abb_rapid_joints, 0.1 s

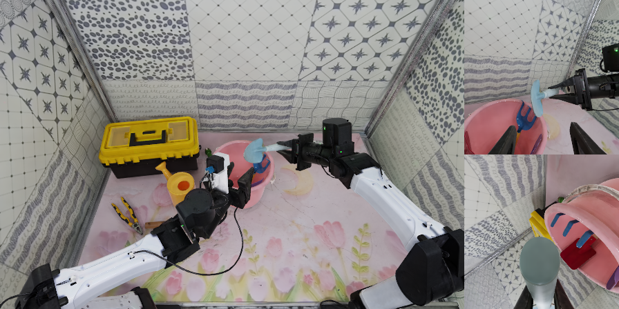R joints 15 87 77 -20 -30 101, 414 -96 279, 58 69 -44, -61 0 -79, 22. L joints -55 64 46 21 -25 -11, 290 33 335, 87 -50 0, -48 -84 25, 59. Camera -108 56 889, 63 0 -78, 0 -100 0
T_ROB_R: MoveAbsJ [15.0,87.4,76.6,-19.8,-29.8,100.5], vmax, fine, tool0;
T_ROB_R: g_MoveTo 22.3;
T_ROB_L: MoveAbsJ [-55.1,64.2,45.7,20.6,-24.6,-11.5], vmax, fine, tool0;
T_ROB_L: g_MoveTo 58.5;

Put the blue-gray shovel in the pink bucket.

T_ROB_R: MoveAbsJ [15.2,85.9,77.1,-17.3,-29.3,100.5], vmax, fine, tool0;
T_ROB_R: g_MoveTo 0.0;
T_ROB_L: MoveAbsJ [-54.7,65.0,47.2,21.5,-25.2,-12.0], vmax, fine, tool0;
T_ROB_L: g_MoveTo 57.6;
